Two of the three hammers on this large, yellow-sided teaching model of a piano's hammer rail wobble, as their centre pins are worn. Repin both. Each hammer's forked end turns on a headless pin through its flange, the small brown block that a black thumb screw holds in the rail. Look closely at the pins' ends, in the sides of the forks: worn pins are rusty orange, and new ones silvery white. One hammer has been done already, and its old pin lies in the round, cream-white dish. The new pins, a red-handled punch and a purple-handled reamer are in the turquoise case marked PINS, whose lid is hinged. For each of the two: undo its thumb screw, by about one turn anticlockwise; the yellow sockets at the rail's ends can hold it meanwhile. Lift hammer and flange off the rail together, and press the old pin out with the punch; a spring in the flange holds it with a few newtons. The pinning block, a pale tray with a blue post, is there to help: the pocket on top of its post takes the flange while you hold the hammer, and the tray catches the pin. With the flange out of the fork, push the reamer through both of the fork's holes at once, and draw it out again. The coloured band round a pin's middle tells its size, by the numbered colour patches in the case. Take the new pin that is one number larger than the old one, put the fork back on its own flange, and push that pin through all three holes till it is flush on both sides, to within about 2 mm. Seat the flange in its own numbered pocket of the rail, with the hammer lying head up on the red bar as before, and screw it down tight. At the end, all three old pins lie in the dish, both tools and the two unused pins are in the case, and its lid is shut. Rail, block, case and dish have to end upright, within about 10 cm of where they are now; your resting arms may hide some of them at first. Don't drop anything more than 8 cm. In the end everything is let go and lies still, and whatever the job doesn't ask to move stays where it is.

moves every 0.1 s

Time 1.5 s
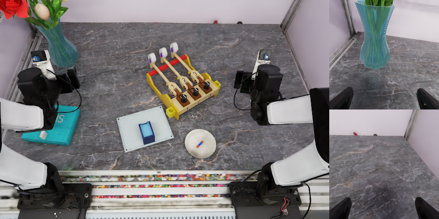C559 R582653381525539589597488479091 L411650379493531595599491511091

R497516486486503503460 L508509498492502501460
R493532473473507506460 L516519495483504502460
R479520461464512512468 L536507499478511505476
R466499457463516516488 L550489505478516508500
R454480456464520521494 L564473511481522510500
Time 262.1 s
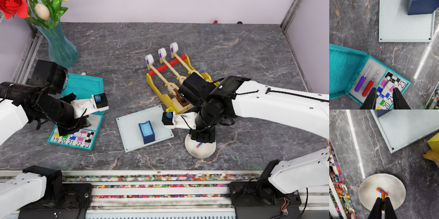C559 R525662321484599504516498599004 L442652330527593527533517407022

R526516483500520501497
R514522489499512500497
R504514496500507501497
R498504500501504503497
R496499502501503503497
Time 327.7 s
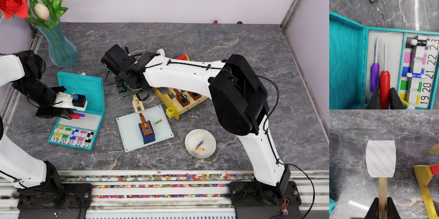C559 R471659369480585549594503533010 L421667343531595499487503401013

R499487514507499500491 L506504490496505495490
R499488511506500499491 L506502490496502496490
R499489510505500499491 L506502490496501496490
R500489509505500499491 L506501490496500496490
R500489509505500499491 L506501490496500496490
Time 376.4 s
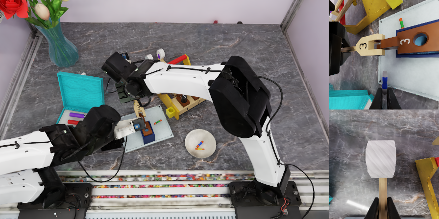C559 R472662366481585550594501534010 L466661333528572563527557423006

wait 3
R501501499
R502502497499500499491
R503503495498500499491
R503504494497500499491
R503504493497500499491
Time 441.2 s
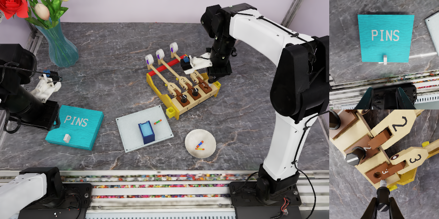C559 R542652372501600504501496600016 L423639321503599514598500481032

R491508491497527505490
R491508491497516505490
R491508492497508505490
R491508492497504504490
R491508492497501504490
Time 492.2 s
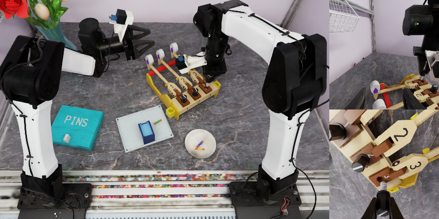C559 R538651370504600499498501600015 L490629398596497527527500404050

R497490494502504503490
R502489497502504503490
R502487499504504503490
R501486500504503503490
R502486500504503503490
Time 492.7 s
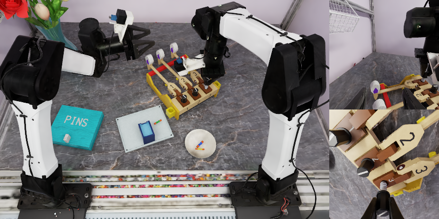C559 R537652369504600497499503600015 L490629398596497527527500404050

R501485501504503503490
R501486501504503503490
R502491501502502502490
R502497500
R501502500
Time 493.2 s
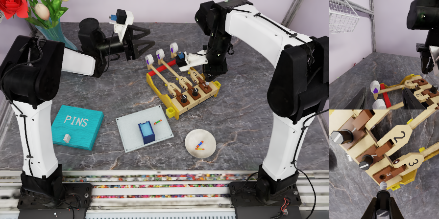C559 R538647369501600501502498600015 L490629398596497527527500404050

R500503499
R499502499
R500502500
R500502500
R500502500
R500502500
R500502500
R500502500
R500502500
R500505502500495500490
R501508504501490500490
R501511503501483500490
R501513502501478500490
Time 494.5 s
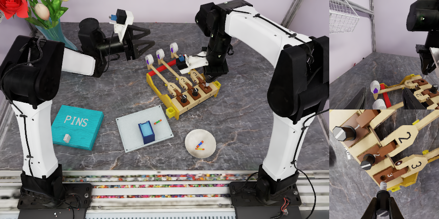C559 R538649369501600501493499600015 L490629398596497527527500404050

R501512503501475500490
R500511504502473500490
R500510504502473500490
R500511502501473500490
R500509501501477500490
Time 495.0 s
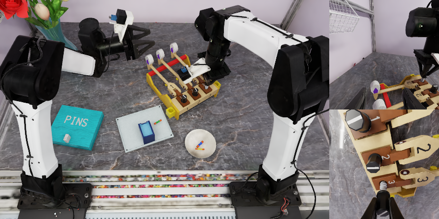C559 R538653369501600502464499593015 L490629398596497527527500404050

R501508500500482500490
R501505500500488500490
R501503501500493500490
R501503501500496500490
R501503501
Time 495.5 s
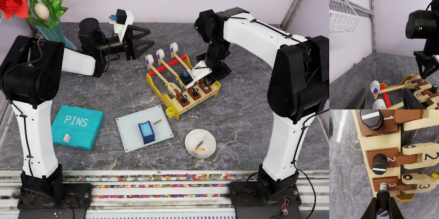C559 R538654369501600501453499588015 L490629398596497527527500404050

R501503501
R501503501
R501503500
R501502500
hold
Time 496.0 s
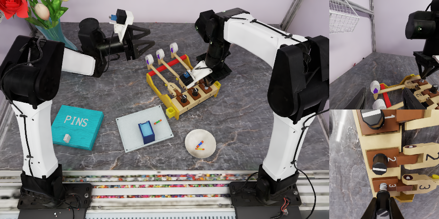C559 R538654369501600502452499588015 L490629398596497527527500404050

hold
R499502501500494500490
R499503501501487500490
R499505501501478500490
R499507501501472500490
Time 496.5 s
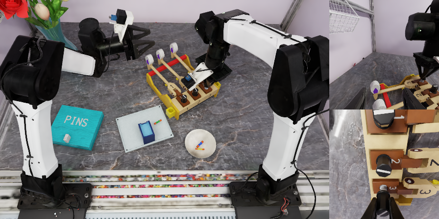C559 R538656369501600502441499581016 L490629398596497527527500404050

R499505500500474500490
R500504500500479499490
R500502500500487499490
R500502499500492499490
R500501499500496500490
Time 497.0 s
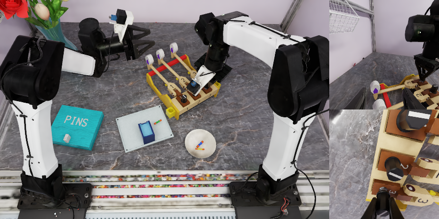C559 R538657369500600502426499567016 L490629398596497527527500404050

hold
hold
hold
hold
R500500499499515500508
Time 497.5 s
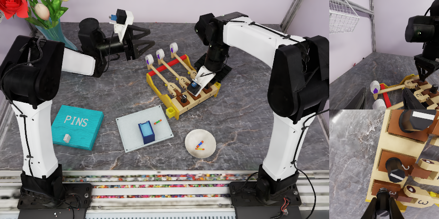C559 R538657369500600502425499566016 L490629398596497527527500404050

R500500499499530500500
R500500499499553500500
R500500499499569500500
R500500499499578500500
R500501499499583500500
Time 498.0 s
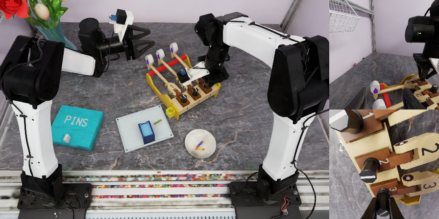C559 R538657369500600502471498596016 L490629398596497527527500404050

R499500500499584500500
R499500500499585500500
R499500500499586500500
R500499501499586500500
R500499501499587500500
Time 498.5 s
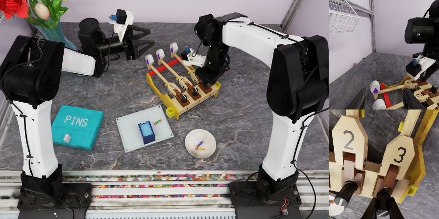C559 R538658369500600500572500569016 L490629398596497527527500404050

R500499501499587500500
R499499501499586500500
R499499502499586500500
R500499502499586501500
R500499502499587501500
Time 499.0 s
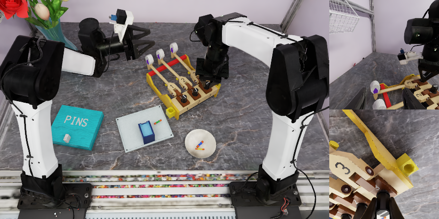C559 R538658369499600500597501476016 L490629398596497527527500404050

R500499502499587501500
R500499502499587500500
R500499502500585500500
R501499502500584500500
R501499501500570500500
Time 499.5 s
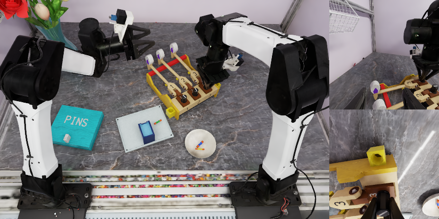C559 R538658369498600500533500406016 L490629398596497527527500404050

R501499501500555500500
R501499501500535499500
R501498501501521499500
R501498501501512499500
R501498501501507499500
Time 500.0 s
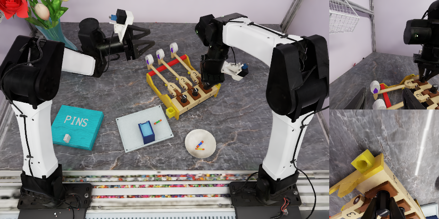C559 R538659369498600500498500400016 L490629398596497527527500404050

R501498501501504499500
R501498501501503499500
R501498501
R501498500
R501498500
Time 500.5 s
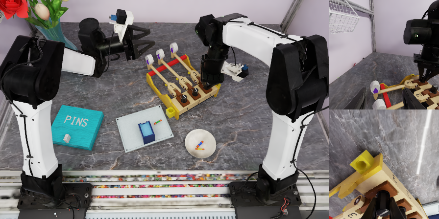C559 R538659369498600500494500400016 L490629398596497527527500404050

R501498500
R501498500
R501498501
R501498500
R501498500
hold
R501498500500500500523
R501498500500500500523
R501498500501500500513
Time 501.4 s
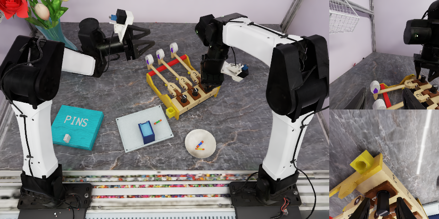C559 R538659369498600500494500400038 L490629398596497527527500404050

hold
hold
R500498502
R499500501501485499500
R499501501501470498500
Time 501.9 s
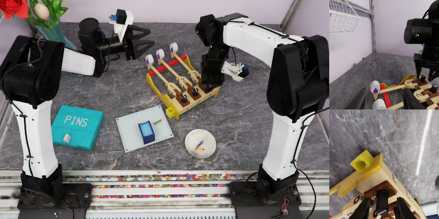C559 R538658369498600500499500400038 L490629398596497527527500404050

R499501502501449498500
R499501502501433498500
R498501502501424498500
R498501502501420499500
R498501501500418499500
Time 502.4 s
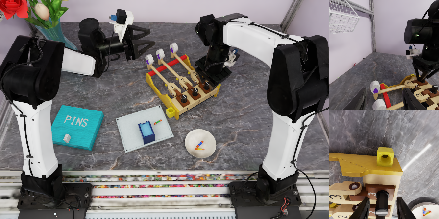C559 R538658369499600500569501428038 L490629398596497527527500404050

R497501501500417499500
R497501502500417499500
R497501502501416499500
R496501503501417499500
R495501503501418499500
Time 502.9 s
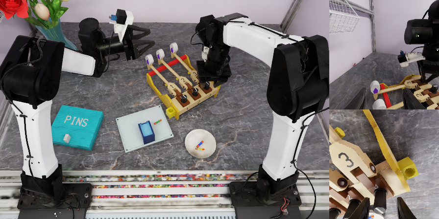C559 R539658369500600499599500517038 L490629398596497527527500404050

R495501502501433500500
R494501502500447500500
R494501502500466501500
R494501502500479501500
R494501502500488501495
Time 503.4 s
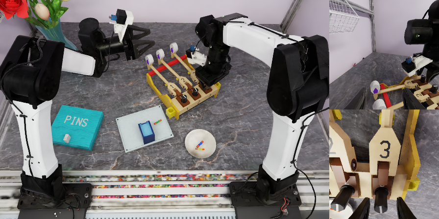C559 R539658369501600499578499563037 L490629398596497527527500404050

R494501502500493501495
R494501502500496501495
R494501502500497502495
R494501502500498502495
R495501502500499501495
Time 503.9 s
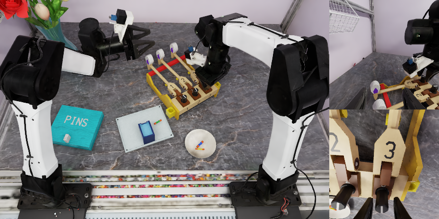C559 R539658369502600500575499566029 L490629398596497527527500404050

R496501502500500501495
R497502502500500501495
R499503500499500501495
R499504500499500500495
R499504500499500500495
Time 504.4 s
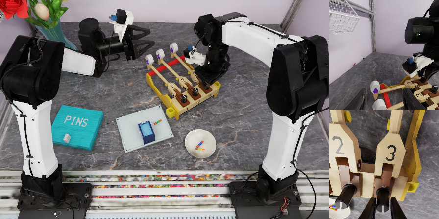C559 R538658369501600500574499567020 L490629398596497527527500404050

R499503500499501500495
R499502500500501501495
R499500501500501501495
R499500501500500501495
R499500500500500501495
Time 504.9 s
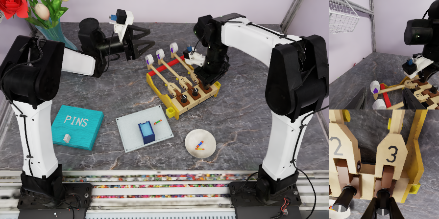C559 R538658369501600500574499567016 L490629398596497527527500404050

R500500500500500500495
R500500501500500500508
hold
hold
hold
R500500501500515501500
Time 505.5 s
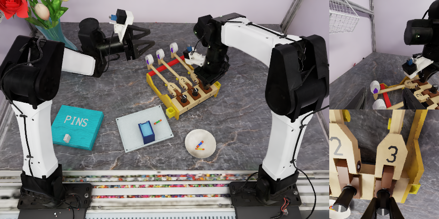C559 R538658369501600500575499566016 L490629398596497527527500404050

R500500501500530501500
R500500501500551501500
R500500501501566501500
R501501501501576501500
R501501502500580500500
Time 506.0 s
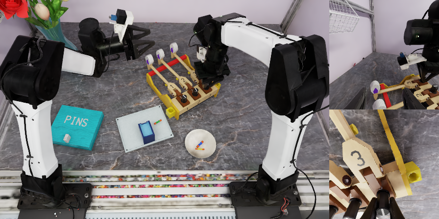C559 R538658369500600499599500511017 L490629398596497527527500404050

R502501502500584500500
R502501501500585500508
R502501501500586500500
R503501501500585500500
R503501501500584500500
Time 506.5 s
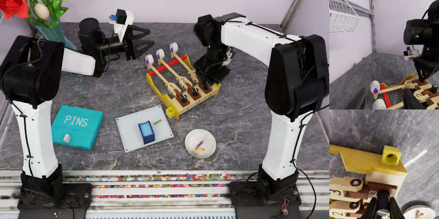C559 R538659369500600499565500424017 L490629398596497527527500404050

R503501501500583500500
R503502501500568500500
R504502500500554499500
R504502500500535499500
R504502500501522499500
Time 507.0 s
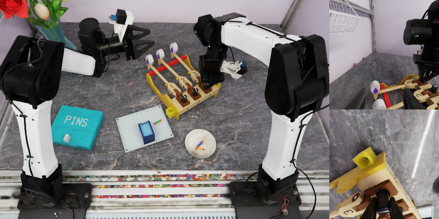C559 R537659369499600499504500400017 L490629398596497527527500404050

R505502500500513498500
R505502500500508498500
R505502500501505498500
R505501500501504498500
R504502499
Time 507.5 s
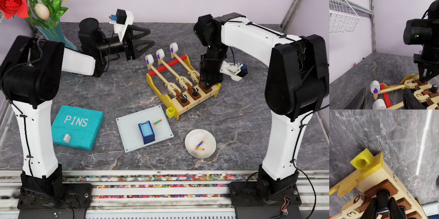C559 R537659369498600500495500400017 L490629398596497527527500404050

R503502499
R503502499
R503502499
R503501499
R503501499
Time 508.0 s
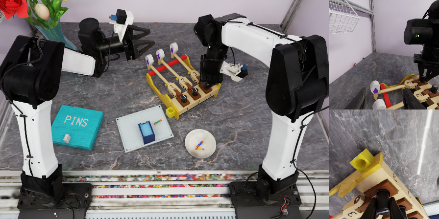C559 R537659369498600500494500400017 L490629398596497527527500404050

R503501499
R503501499
R503501499
R503501499
R503501499
R503501499499499499517
R503501499499499499517
R501499500499499500510
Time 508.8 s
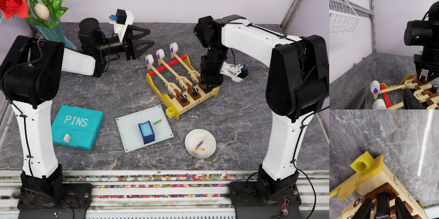C559 R538659369500600501494501400033 L490629398596497527527500404050

R499498500
R498498500
R498498500
R500490496497500500500
R501482492496499500500
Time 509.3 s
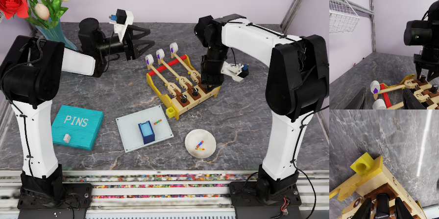C559 R538658369500600500495500400033 L490629398596497527527500404050

R497473491497492501500
R494470490497485501500
R487472489499471503500
R481475489500460504500
R475481485500451505500
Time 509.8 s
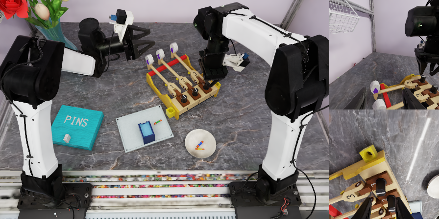C559 R537651368501600498521497402033 L490629398596497527527500404050

R472483484501446506500
R472485485501445507500
R473485485502444507500
R473485485502444508485
R472484485503443508485
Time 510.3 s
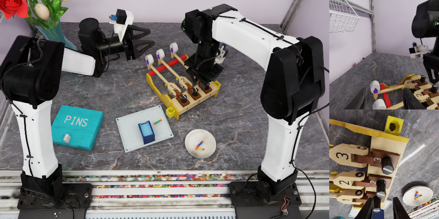C559 R529651363499600495577497436023 L490629398596497527527500404050

R472484485503443509491
R472484485504444509500
R472484485504444509500
R471484486504444510500
R471485486505444510500
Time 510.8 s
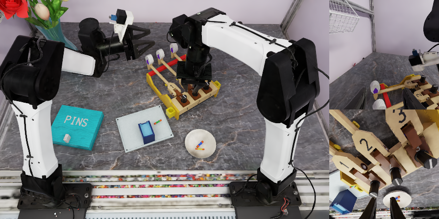C559 R522650358499600493600501491019 L490629398596497527527500404050

R471485486505444511500
R470486486505443511500
R470486485505443511500
R469486485506443512500
R469486486506444512500
